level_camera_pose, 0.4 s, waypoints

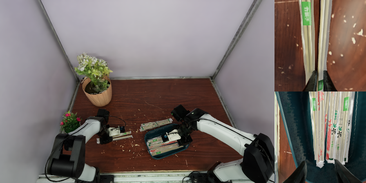R 215 806 292, -14 99 -9, -27 5 96, 46. L -179 878 328, 15 99 3, 24 -1 -97, 10. Camera 896, -1 78 62, 100 1 0
R554701323486599491473505596046 L455720332515599503524499403010

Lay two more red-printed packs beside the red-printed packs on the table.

R551708324484599495478501598046 L456718332517599504522500403023
